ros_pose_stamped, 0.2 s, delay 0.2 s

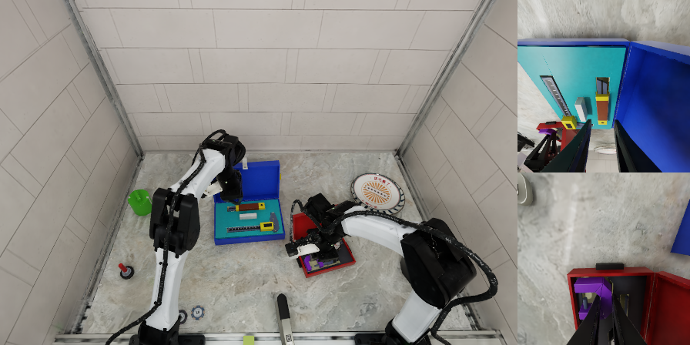R 250 -114 39, -5 21 -98, 97 24 0, 15. L 432 131 102, 2 -21 -98, 100 8 0, 31. Camera -122 66 886, 65 -1 -76, -1 -100 1
right_pose: {position: {x: 0.2499, y: -0.1142, z: 0.0388}, orientation: {x: -0.613, y: -0.783, z: -0.069, w: 0.085}}
right_gripper: {position: 0.0148}
left_pose: {position: {x: 0.4315, y: 0.1307, z: 0.1017}, orientation: {x: 0.675, y: 0.731, z: -0.069, w: 0.077}}
left_gripper: {position: 0.0306}

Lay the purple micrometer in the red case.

right_pose: {position: {x: 0.2517, y: -0.1151, z: 0.0375}, orientation: {x: -0.614, y: -0.782, z: -0.068, w: 0.086}}
right_gripper: {position: 0.0000}
left_pose: {position: {x: 0.4315, y: 0.1307, z: 0.1018}, orientation: {x: 0.675, y: 0.731, z: -0.069, w: 0.077}}
left_gripper: {position: 0.0302}
